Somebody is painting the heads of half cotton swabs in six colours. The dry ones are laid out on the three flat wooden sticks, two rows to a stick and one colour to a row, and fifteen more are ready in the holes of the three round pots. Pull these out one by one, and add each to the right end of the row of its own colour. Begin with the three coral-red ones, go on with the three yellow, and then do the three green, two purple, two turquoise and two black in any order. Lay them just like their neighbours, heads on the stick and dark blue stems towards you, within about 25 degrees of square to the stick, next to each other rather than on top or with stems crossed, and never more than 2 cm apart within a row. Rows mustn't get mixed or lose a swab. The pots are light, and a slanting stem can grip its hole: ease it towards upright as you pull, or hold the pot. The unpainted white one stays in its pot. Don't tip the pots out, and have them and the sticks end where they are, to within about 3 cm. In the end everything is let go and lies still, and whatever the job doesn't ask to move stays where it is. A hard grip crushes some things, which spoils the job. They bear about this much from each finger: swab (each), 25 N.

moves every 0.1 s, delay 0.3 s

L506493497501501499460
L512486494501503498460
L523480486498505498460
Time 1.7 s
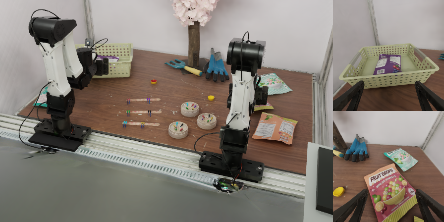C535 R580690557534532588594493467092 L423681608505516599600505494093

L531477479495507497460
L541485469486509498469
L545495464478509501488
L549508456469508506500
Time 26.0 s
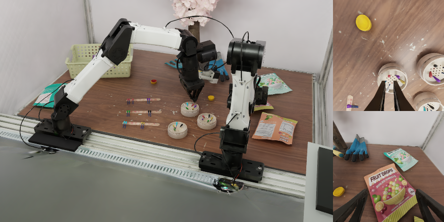C535 R580690557534532588594493467092 L524698555513599504534499406016

L500504500
L500508499499499502500
L499511499
L499513499499499503500
L498517499498500504500
L498518499498500504500
L498516499499499504500
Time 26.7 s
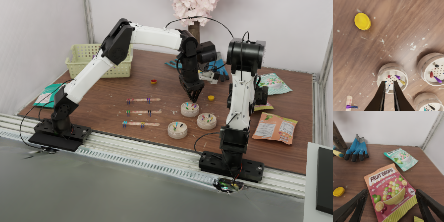C535 R580690557534532588594493467092 L524699554512599504534499406016

L499510500
L500506500
L500506500
L500506500
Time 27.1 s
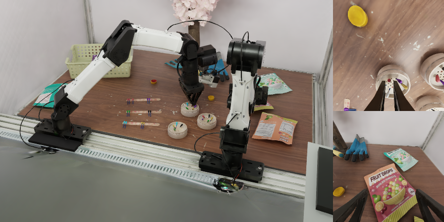C535 R580690557534532588594493467092 L524702554510599503534500406016

L500506500
L501505500
L502501500
L502498500
L501497500
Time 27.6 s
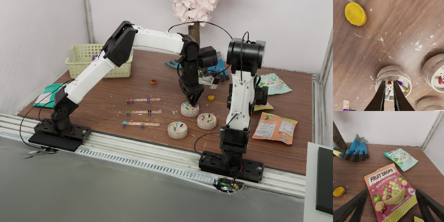C535 R580690557534532588594493467092 L524703554509600503534500406016

hold
hold
hold
hold
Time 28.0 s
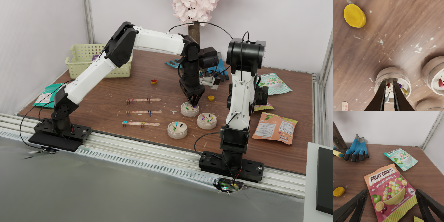C535 R580690557534532588594493467092 L524704554509600503534500406016

L500499500500501500490
L500499500500501500490
hold
hold
L505498502501500496500
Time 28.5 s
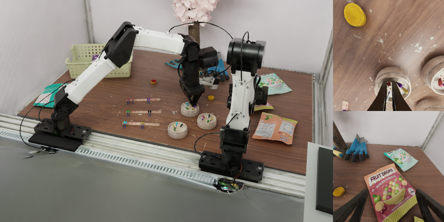C535 R580690557534532588594493467092 L524703554509600503534500406008

L509497503502500493500
L510496503503500489507
L510494503504500486500
L510492503505500483500
L509491503505500483500
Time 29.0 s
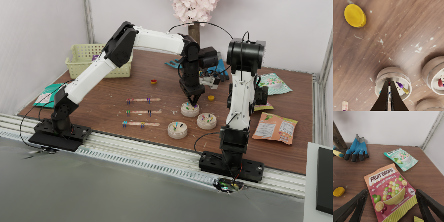C535 R580690557534532588594493467092 L524703554510599503534500406005

L508491502505500484500
L506490502504501486500
L505488502503501489500
L505487501503501492500
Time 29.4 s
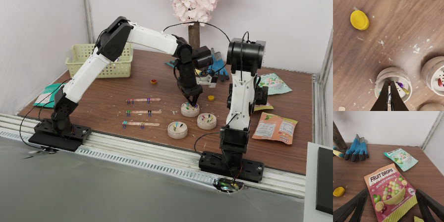C535 R580690557534532588594493467092 L524704554521598507534499406005

L506484502502500494500
L506481502502500495500
L507478503501500495500
L509475503501501495500
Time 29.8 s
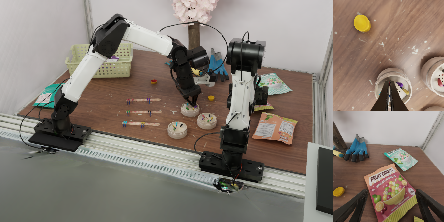C535 R580690557534532588594493467092 L524703554526596508534499406005

L508476503501501495500
L505482502501500496500
L502488500501501497500
L501489500501501497500
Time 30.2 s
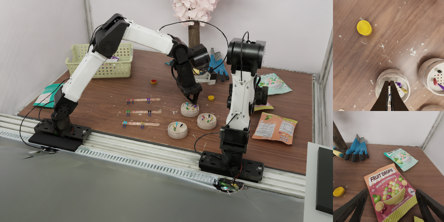C535 R580690557534532588594493467092 L526701555528596509534499406005

L502488501501501497500
L502488501501501497500
L502488501501500497500
L502489501501500497500
L502490500
L501494500
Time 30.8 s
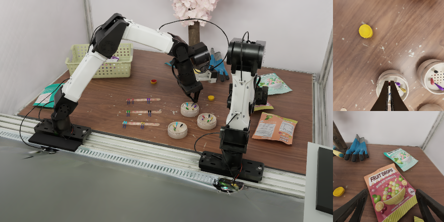C535 R580690557534532588594493467092 L526700555528595509534499406005

hold
L500504500
L500504500
L500504500
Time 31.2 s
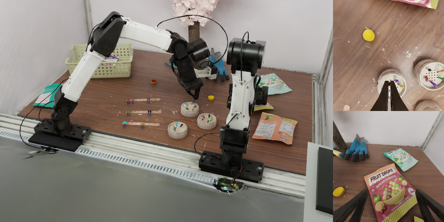C535 R580690557534532588594493467092 L527696555531595510534498406005

L499504500
L499504500
L499503500
hold
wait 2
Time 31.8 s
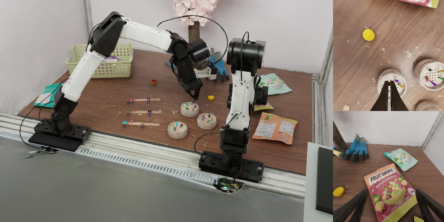C535 R580690557534532588594493467092 L527697555531595510534498406005

L502493501
L503485501500500499500
L496473503499497500500
L488464505498493501500
L463472510495481506500
L443481515492470509500
L423493521489458511500
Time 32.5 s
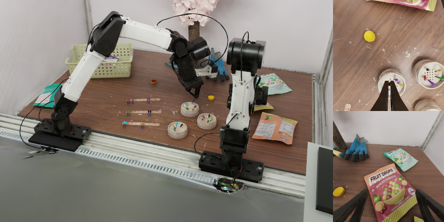C535 R580690557534532588594493467092 L526694555530595509534498406005

L411505524486451513500
L409511523483447511500
L412510520482445509500
L419507515481447505500
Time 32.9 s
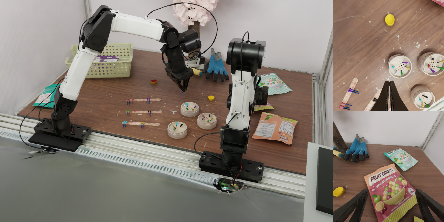C535 R580690557534532588594493467092 L512689559522597510558495418005

L427505511481449502500
L440508505482457501500
L452512500483464501500
L469519494484475503500
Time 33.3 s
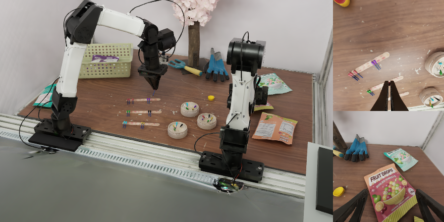C535 R580690557534532588594493467092 L485693569509600503592493460005

L479524491485482505500
L490520491488490505500
L494521491490494505500
L494516492492496505500
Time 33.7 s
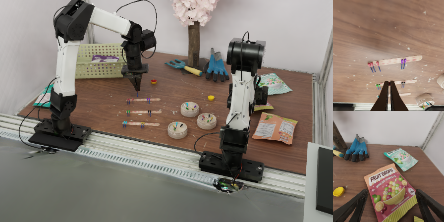C535 R580690557534532588594493467092 L469697572508599493600491496005

L494511493494497504500
L494508494494497503500
L494508494495497504500
L494508494495497504500
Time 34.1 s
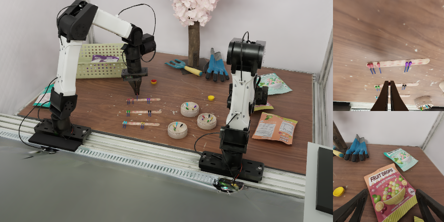C535 R580690557534532588594493467092 L469700571507599488600493500005

L494508494495497504500
L494507494495498503500
L495504495496499503500
L495501496497499502500
L496500498
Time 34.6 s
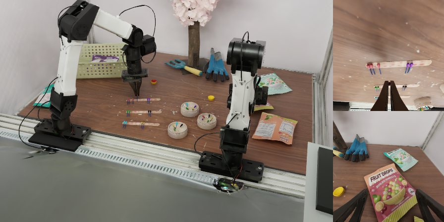C535 R580690557534532588594493467092 L469702571506599486600494502005

L498499499
hold
hold
hold
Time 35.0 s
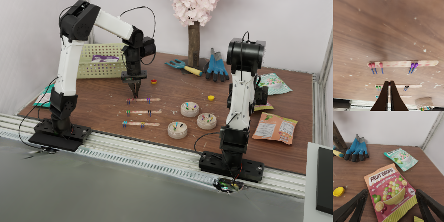C535 R580690557534532588594493467092 L468702570504599483600496503005

hold
L502502504502499500500
L502505507503499501500
L502509509504499502500
L502511512505499502500
L502511514506499502500
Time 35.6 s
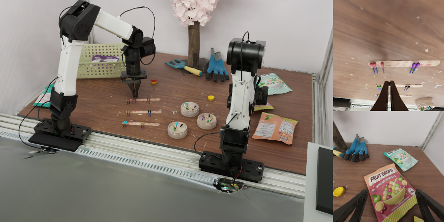C535 R580690557534532588594493467092 L467702569504598483600497504005

L502510516507500502500
L503508515507500501500
L503507514507500501500
L503506512506500500500
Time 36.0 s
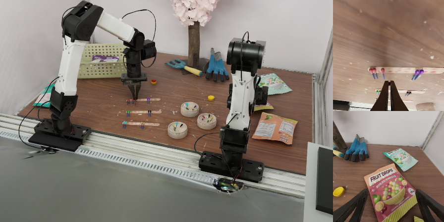C535 R580690557534532588594493467092 L467706571501599484600500505005

L503506511505500500500
L503504509505500500500
L503502508504500500500
L503501507504500499500
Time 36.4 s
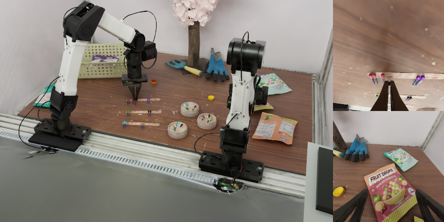C535 R580690557534532588594493467092 L467707572500599485600501505005

L503501507504500499500
L503501507504501499500
L502501507504501500500
L502501507504501500500
L502501507504500500500
L502501506503500500500
L502501504
L501500503
L501500502
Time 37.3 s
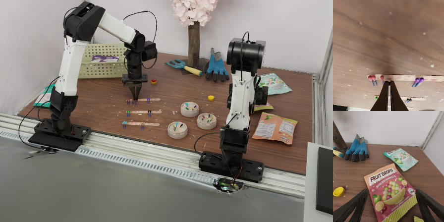C535 R580690557534532588594493467092 L467708573500599487600501505005

hold
hold
hold
L501500500500500500514
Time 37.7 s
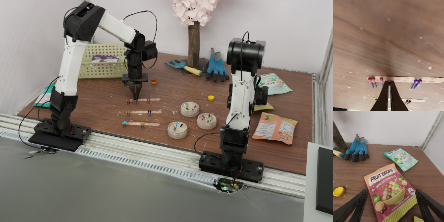C535 R580690557534532588594493467092 L467708574500599489600500505005

L501500500500500500505
hold
L501498499
L501498500
L500498499
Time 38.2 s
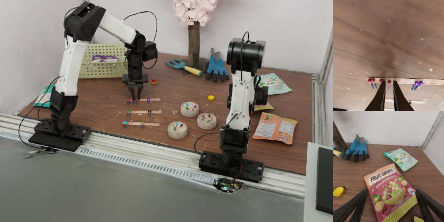C535 R580690557534532588594493467092 L467708574500599489600501505013

L500498499
R499495500500498500460 L501492500501500498500
R497490499500496500460 L503485502503500496500
R489488498496489500460 L504470505507500492505
R483487496491483501460 L506456507510500488505
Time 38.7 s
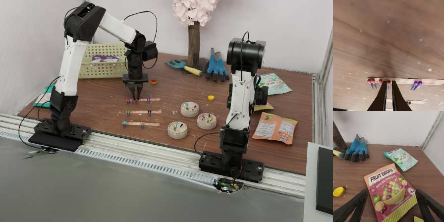C535 R580690557534532588594493467074 L468708574500599489600501505011

R470496494481472501469 L486447506511502489500
R459506490473464501488 L464449503510505492500
R443523482462455498500 L435462496506509498500
R432535473454449496500 L419474489502514504500
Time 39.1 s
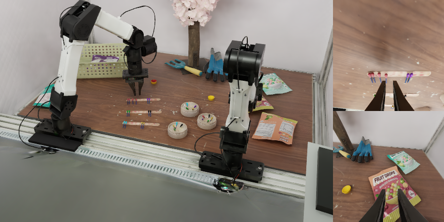C535 R577682557524533591597492478014 L469698576509600498599491505015

R425540462451446491500 L413480485501518507500
R421539454451444488500 L413481484501522508500
R423539445453444482500 L418481483501524508500
R431535441456445477500 L422481482501525508500
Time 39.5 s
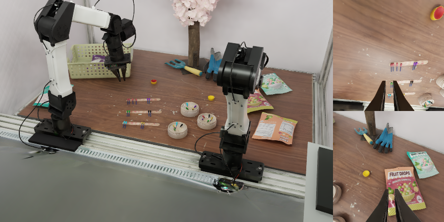C535 R566681557495557582598485516014 L451687578512599504599488502015

R446529440464451473500 L436486481500525508500
R461524444470457471500 L448490481498524507500
R480525452477467474500 L468496483497522505500
R492526461482475477500 L481498486497519503500
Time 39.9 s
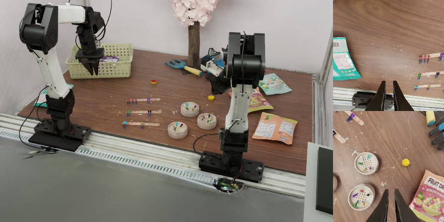C535 R541689549472586543569487571014 L424680577506600506599494489015

R503523474488486484500 L491499490499514502500
R507518484493493490500 L496499492500509501500
R507512488495497495500 L498499494500505500500
R505510489495498497500 L499500495500503500500
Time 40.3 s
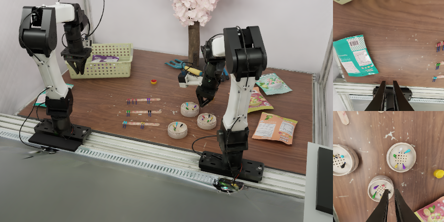C535 R531696538484597517538491592014 L414678575502600504596499473015

R503507489495498498500 L499500495
R502507489495498498500 L499500496
R502507489495498499500 L499500496
R502507489495499499500 L499501496
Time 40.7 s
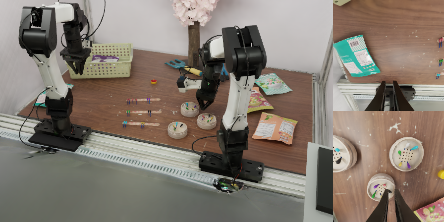C535 R532698538488598515534490593014 L413678574501600503595500468015

R501506489495499499500 L499501497
R501504492496499499500
R501502494497499499500
R500501496
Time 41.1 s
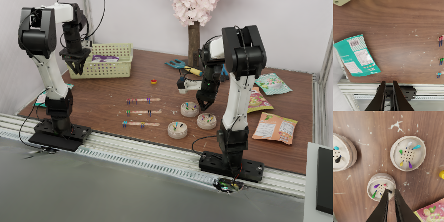C535 R532698537489598514534490594014 L413678573501600504594500467015

R500500498
hold
hold
hold
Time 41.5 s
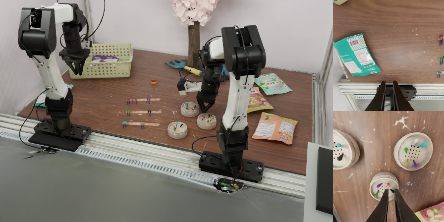C535 R533699535489599511533493594014 L412678573501600503594500467015

hold
R498501502500503501500
R498503502499506502500
R498507501497506501500
R499510500496505501500
R499511499495504501500
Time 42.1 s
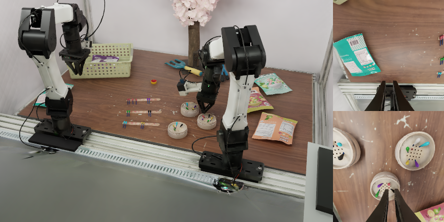C535 R533700535490599510533494594014 L412678573501600503594500467015

R499510499496503501500
R499507500497503500500
R499504500498503500500
R499502501
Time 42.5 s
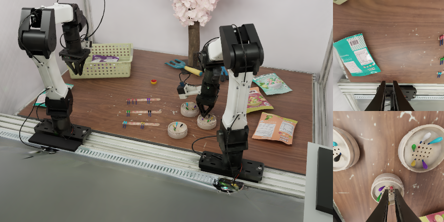C535 R533704533491599504535500594014 L412678573501600503594500467015

R499500502
R499499503
R499499503
R499499503
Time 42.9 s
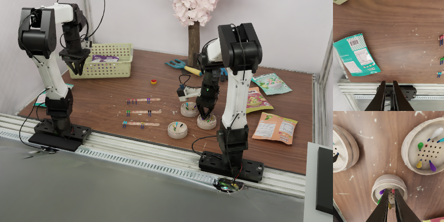C535 R533705533491600502536502593014 L412678573501600503594500467015

R499499503
R499498503
R499498503
R499498503
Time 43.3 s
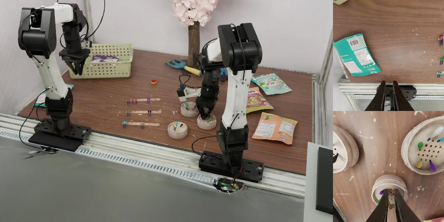C535 R533705533491600502537502593014 L412678573501600503594500467015

R499498503
R499499502
hold
hold
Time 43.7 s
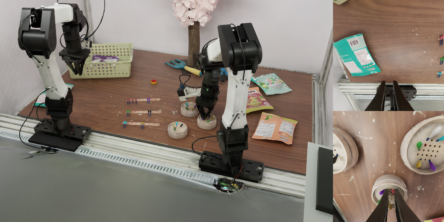C535 R533705533491600502538502593014 L412678573501600503594500467015

hold
hold
R500499501500499501492
R500499501500500501492
hold
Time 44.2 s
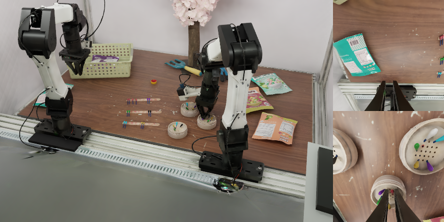C535 R533705533491600502538501593014 L412678573501600503594500467015

hold
R499499502501499503500
R498498503502499505500
R498497503503500508500
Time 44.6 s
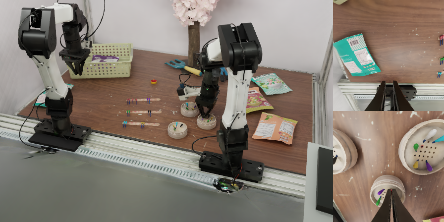C535 R533705534491600503538501593005 L412678573501600503594500467015

R498496504504499511500
R499496502505499513500
R499496499505498514500
R499495496505498513500
R498495496505498513500
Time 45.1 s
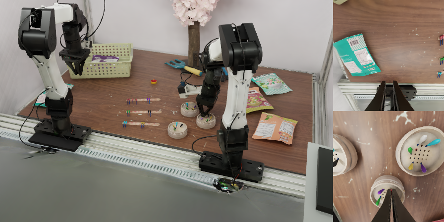C535 R532704536483598505539502592005 L412678573501600503594500467015

R496494496504498510500
R495493495503498508500
R494491496502498505500
R494489496501498504500
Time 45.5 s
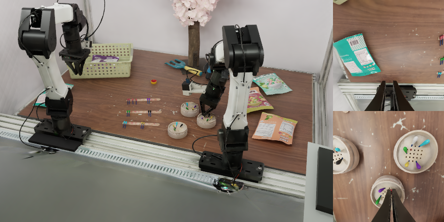C535 R532703535474596509539502592005 L412678573501600503594500467015

R495488497501499503500
R495486498
R496487499
R496490498
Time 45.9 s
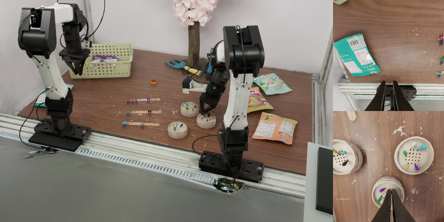C535 R531702535470595510538503592005 L412678573501600503594500467015

R496493497
R497494497
R497494498
R497494498
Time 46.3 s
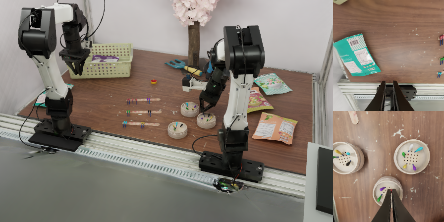C535 R531700536469595510538502592005 L412678573501600503594500467015

R497495499
R498497499
hold
hold
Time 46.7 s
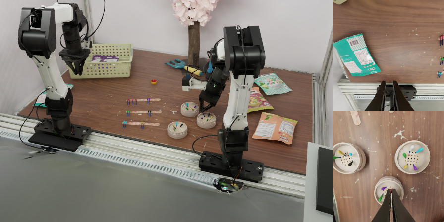C535 R530699535468594511538502593005 L412678573501600503594500467015

hold
hold
R499492502501499500500
R498484505
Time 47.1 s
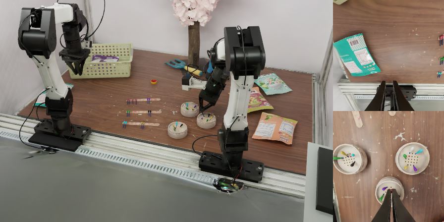C535 R530698535468594511538502593005 L412678573501600503594500467015

R489472508501501499500
R481464509499503498500
R462478515495514496500
R449495522490526493500
R440513531486537492500
